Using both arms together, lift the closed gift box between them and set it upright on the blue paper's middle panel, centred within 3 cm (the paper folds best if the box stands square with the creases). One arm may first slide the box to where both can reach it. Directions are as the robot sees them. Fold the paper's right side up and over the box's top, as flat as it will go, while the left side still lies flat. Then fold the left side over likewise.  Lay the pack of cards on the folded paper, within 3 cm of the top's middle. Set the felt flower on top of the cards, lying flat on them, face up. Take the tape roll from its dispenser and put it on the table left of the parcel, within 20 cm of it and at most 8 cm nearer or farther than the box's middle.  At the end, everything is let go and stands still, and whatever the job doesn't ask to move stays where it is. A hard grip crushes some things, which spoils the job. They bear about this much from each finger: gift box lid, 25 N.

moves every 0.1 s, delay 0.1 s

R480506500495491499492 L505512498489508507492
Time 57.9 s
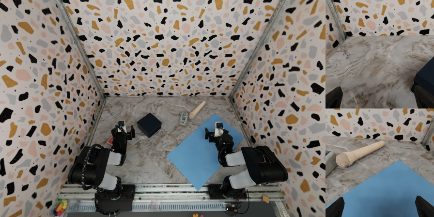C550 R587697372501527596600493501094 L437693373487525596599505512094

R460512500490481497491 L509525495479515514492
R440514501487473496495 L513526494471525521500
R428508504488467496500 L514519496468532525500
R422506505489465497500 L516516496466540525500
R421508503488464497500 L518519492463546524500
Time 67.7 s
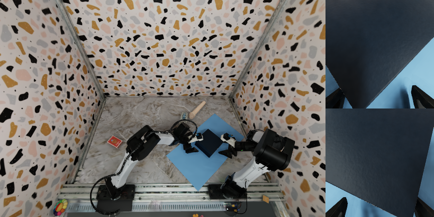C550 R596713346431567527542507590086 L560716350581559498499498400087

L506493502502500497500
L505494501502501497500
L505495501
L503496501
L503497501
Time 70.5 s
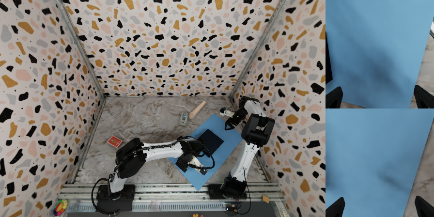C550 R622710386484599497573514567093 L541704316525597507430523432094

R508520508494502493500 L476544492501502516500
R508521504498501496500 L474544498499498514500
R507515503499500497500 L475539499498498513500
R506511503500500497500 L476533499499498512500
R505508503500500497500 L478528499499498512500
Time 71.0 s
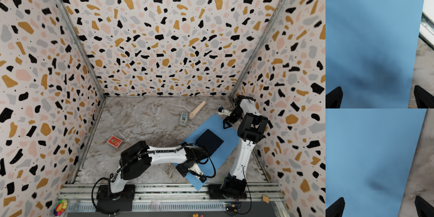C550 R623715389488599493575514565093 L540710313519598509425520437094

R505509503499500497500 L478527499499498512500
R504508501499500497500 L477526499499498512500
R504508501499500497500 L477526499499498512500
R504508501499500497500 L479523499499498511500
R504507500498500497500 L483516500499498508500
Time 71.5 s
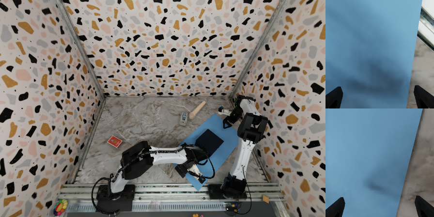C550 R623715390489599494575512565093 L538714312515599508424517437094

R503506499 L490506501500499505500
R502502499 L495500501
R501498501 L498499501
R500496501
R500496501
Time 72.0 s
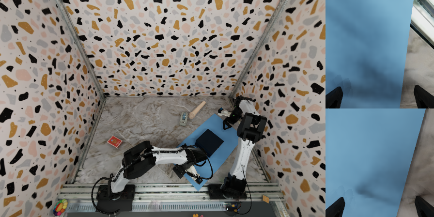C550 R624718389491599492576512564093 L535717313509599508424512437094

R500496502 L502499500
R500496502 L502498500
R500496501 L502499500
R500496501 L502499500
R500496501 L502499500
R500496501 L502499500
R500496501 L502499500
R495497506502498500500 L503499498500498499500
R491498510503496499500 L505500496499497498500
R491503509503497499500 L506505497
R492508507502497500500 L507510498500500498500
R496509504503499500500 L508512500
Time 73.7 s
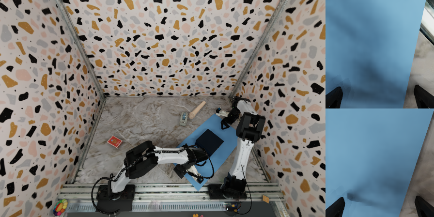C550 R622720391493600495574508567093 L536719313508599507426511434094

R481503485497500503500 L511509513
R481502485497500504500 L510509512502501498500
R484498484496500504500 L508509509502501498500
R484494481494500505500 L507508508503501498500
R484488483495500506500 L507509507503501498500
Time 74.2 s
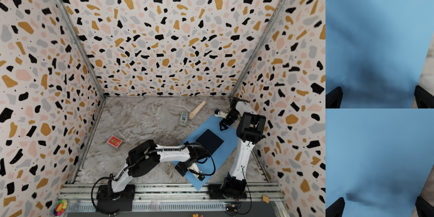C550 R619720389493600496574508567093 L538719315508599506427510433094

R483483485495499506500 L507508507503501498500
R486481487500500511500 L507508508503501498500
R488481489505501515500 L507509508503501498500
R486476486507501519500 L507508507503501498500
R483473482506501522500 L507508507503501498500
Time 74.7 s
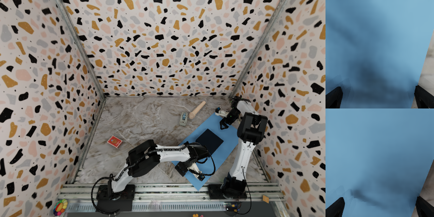C550 R618716390489599501574507566094 L538719315508599506427510433094

R479464475503501524500 L507508507503501498500
R474457470499501525500 L507508507503501498500
R469446466498501527500 L507508507503501498500
R465438464497502528500 L507508508503501498500
R460438459496503528500 L505507505503501498500
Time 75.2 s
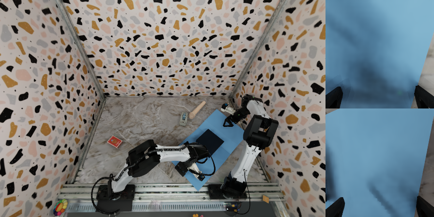C550 R617701386470595512575515565094 L538719315508599506426510433094

R458441454496504527500 L503506503502501498500
R449453450494503519500 L500505500
R443465451495502511500 L498504497502502499500
R443477448492501500500 L498505497
R441485446490500493500 L498505498
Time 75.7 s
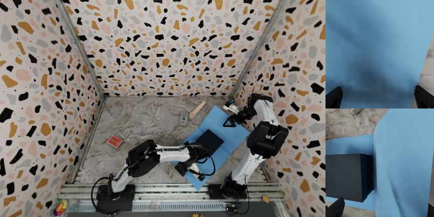C550 R602681371454588511573531562094 L538719315509599506427510433094

R442496453495501494500 L497505498
R445505461502503498500 L497505498
R454519469505504500500 L498505498
R460527477506503501500 L497505498
R471535487505502501500 L498505498
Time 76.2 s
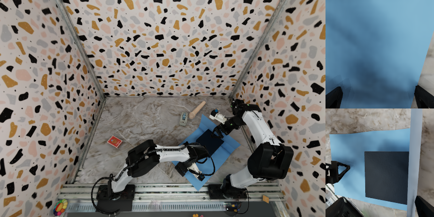C550 R578680351458590506571529564094 L538719315509599506427511433094

R480540494504501501500 L498505498
R489537500503501501500 L498504495501502499500
R494533502503501501500 L498503493502502498500
R497527501501500501500 L495501487502502498500
R499526496498500500500 L493500483502502498500
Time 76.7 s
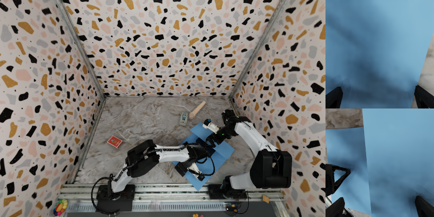C550 R571693345457590506571530564094 L538719315510599507427512433094

R502504494495503499500 L487498480501502501500
R506484493493506498500 L481496479499502503500
R523484507488523492500 L484495484497501504500
R539489523484540485500 L488494491497501503500
R551502533480552481500 L491493493497500503500
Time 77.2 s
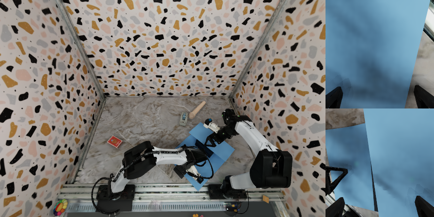C550 R574690346462592505578530554094 L536718313511599510426515434094

R557510537479558480500 L495493493
R558511539483560479500 L497493493
R558508540487561478500 L499492494
R551509538489560480500 L500492494
R544511535491559482500 L500492494
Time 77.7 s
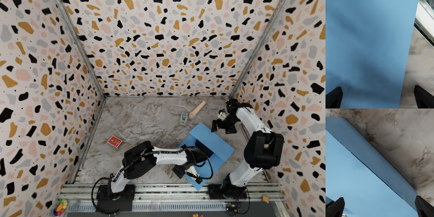C550 R593692362488599502598513487094 L534719313508599510426513434094

R523526523484554497500 L501492494
R506539514479551511500 L501492496
R496548502478542517500 L502493498
R490551493478533518500 L503493499
R486541486483519516500 L503493499
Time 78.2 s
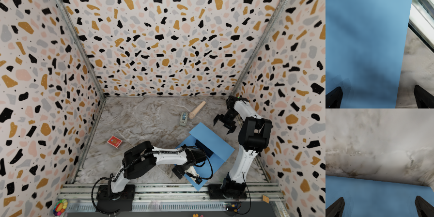C550 R601704371485598487573502432094 L534718312507599508426511434094

R484533485487508514500 L503494500
R486526486491502510500 L501496500
R487525486492499506500
R491521489494499504500
R495516492496499503500
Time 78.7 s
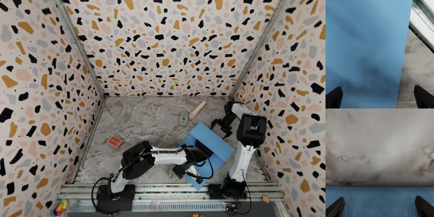C550 R597713368472593477566501425094 L534716312509599508426512434094

R496513493497499503500
R496512493496499502500
R496512492496499502500
R496511492496499502500
R496510493497499502500
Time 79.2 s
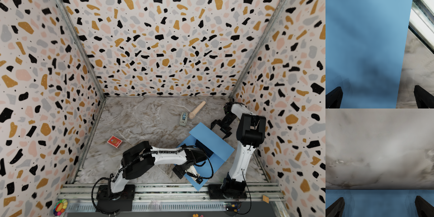C550 R597714368471593476565501424094 L534716312509599508426512434094

R497506496
R498502499
hold
hold
hold
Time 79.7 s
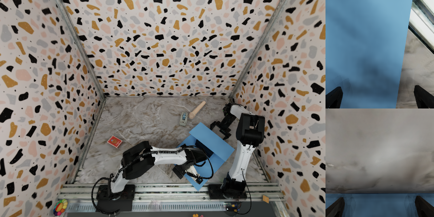C550 R596717366470592474566501425094 L534716312509599508426512434094

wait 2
R503501500501503500500 L503503505500502499500
R506503500502505500500 L506505511501503499500
R505503500502504500500 L507508511
R502501501503503500500 L508511509501501498500
R500499503503503500500 L509513510
R498498502503503500500 L509516511
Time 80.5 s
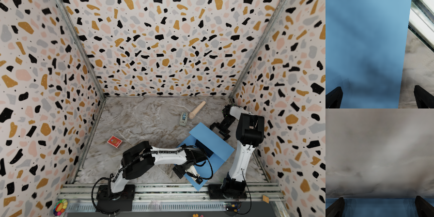C550 R595719365469591474566501425094 L535716312511599508424514436094

R496497502503502500500 L507518512
R495496501503502499500 L507520512499499502500
R494495499502502500500 L507517514499499503500
R492495499 L507512516498499504500
R493495499501502501500 L508510517499499504500
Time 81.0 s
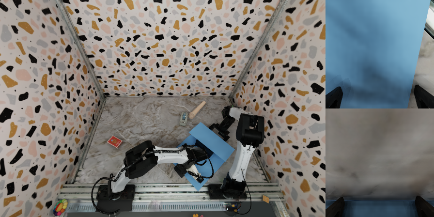C550 R594720364468591474566501425094 L538718315511599509424514436094

R494495499 L508509517499499504500
R494495499 L510505517
R494495499 L512501518501499499500
R494495499 L512496518502499497500
R494495499 L512493517503499496500
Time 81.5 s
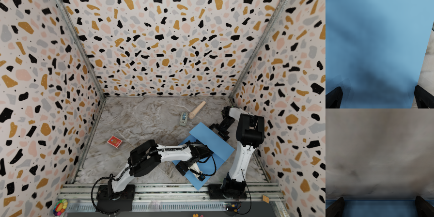C550 R593720364469592475565501424094 L538718315505600505424507436094

R494495499 L514489516503499494500
R494495499 L516484515502500493500
R495495499 L518479515500500488500
R496495499 L520475516498501483500
R497495498 L521464519501500481500
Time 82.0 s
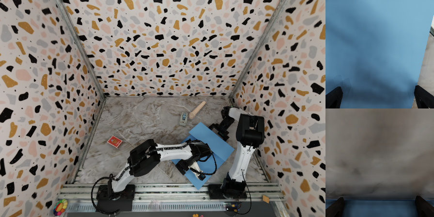C550 R593720364469592476565502424094 L538715315505600502423505436094

R497496498 L522454521504500480500
R498496499 L532442525509501474500
R499496499 L540434529511503469500
R500497500 L547429532510505465500
R501497500499500500500 L552426535509506461500
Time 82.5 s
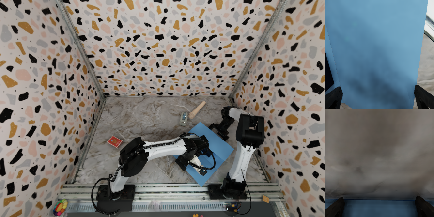C550 R592720364468592476565503424094 L541699318523597502424519438094

R501497500 L558440543507507463500
R502497501 L563453551505508464500
R501497501 L565465558508504471500
R501497501 L564479563512501479500
R501497501 L567498564513499486500
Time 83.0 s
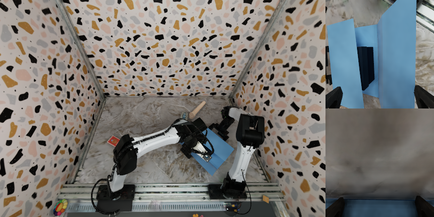C550 R592720364469592477565503424094 L552677327552585499430542442094

R501497501 L567518563511499491500
R501497501 L562535558509499492500
R502499501 L553544551508498493500
R508503505503499497500 L539538543509498492500
R510504506503499496500 L535521542512497487500
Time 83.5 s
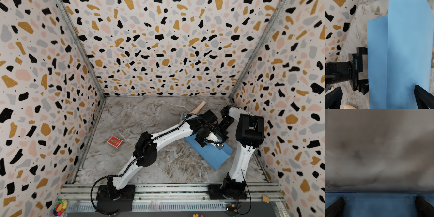C550 R590718363465590474564502423094 L575683345562578507436556447094

R514503506502499496500 L528515537513497487500
R518501506500499495500 L523522533511497488500
R527498510502499491500 L512531524508497493500
R537498511504500486500 L505532519505497496500
R539496512508499481500 L495510509504497498500
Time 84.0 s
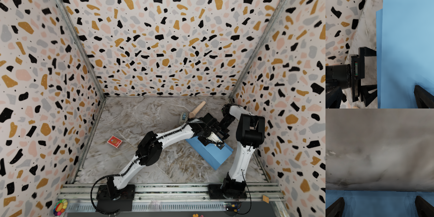C550 R593715366469592477564502423094 L581690351569571514442566452094

R537492515513499478500 L488486500503497499500
R535482517509497485500 L477475484503497499500
R536473515502498492500 L473462473504498496500
R533473525502499497500 L471461471503499495500
R531480530504500498500 L476461475503500493500
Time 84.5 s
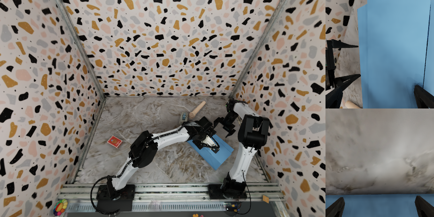C550 R604708373483597485565500424094 L571689345565574515440563451094

R519496515 L488472491502499492500
R510505503 L496486502502498494500
R506508497497498500500 L505494507501498495500
R506509498 L506496507501498495500
R507509501 L506496507501498495500
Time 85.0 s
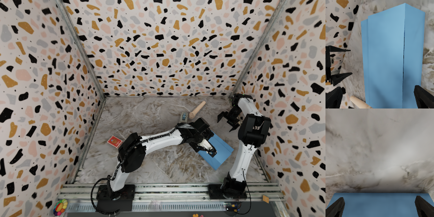C550 R609703378483598488564501423094 L565681339567572515441565453094

R507507502 L506496508501498495500
R506505502 L506496506501499496500
R504502503 L505497504501499497500
R503500503 L503499503
R502500503 L501501502
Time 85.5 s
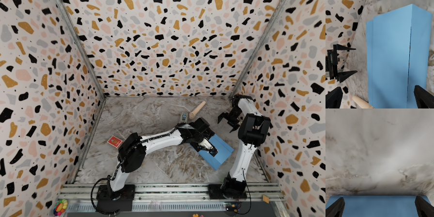C550 R610706378483598486565500424094 L567680340570569517444568453094

L500502501
L499503501
L499504501
L499504501
L499504501
L499503501
L499503501
L499504501
L480506508492483501500
L460508515484465501500
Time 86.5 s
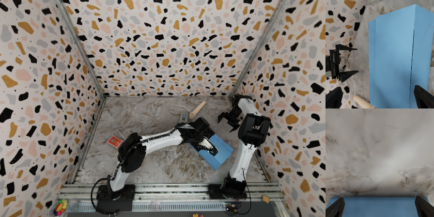C550 R611706379484598487565501424094 L567680340570569517445568452094

L436510515478450501500
L423496514477441499500
L419486511479438495500
L419487509481437494500
L419496508482437494500
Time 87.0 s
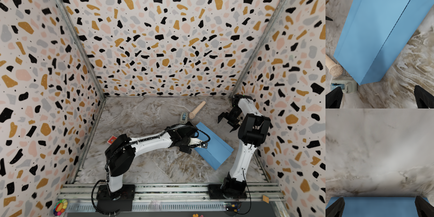C550 R611705379484598487565501424094 L543688343551579533483547414094

L417503506483437494500
L416506505485437494500
L415504504488437494500
L416502504491437493500
L415503504493437493500
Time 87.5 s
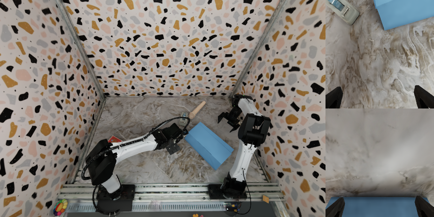C550 R611705379484598487565501424094 L513691346525585545552527419094

L414504503495437493500
L413505502497437494500
L414505501500438495500
L414505500502438495500
L413505500505439496500
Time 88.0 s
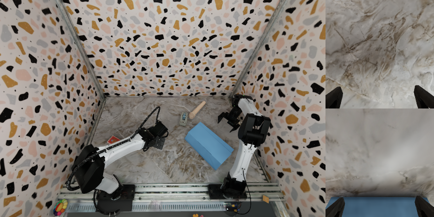C550 R611705379484598487565501424094 L483694349497588547597515479094

L413505499507439497500
L413504499509440499500
L413504500511441500500
L414505503513442502500
L416506506515444503500
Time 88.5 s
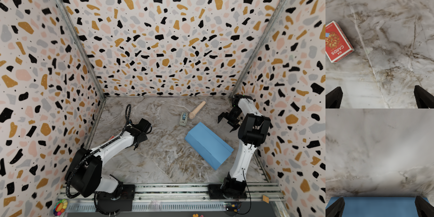C550 R611705379484598487565501424094 L451698352469586540584505554094

L429510509514455504500
L440516508511465505500
L459523502504482505500
L473526497498493505500
L486518496496499505500
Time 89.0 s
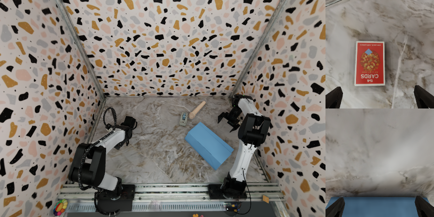C550 R611705379484598487565501424094 L428705355452582529546495589094

L492509497496502505500
L495501497497502504500
L495500495497502504500
L495501493496501504500
L495501492495501504500
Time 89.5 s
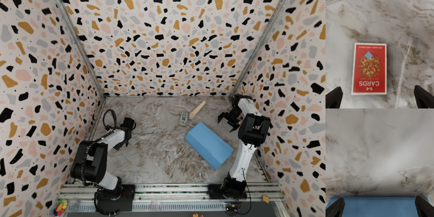C550 R611705379484598487565501424094 L426708356451582530545495589094

L495500493496501504500
L495500493496501504500
L496500494497500503500
L497500496498500502500
L498499498
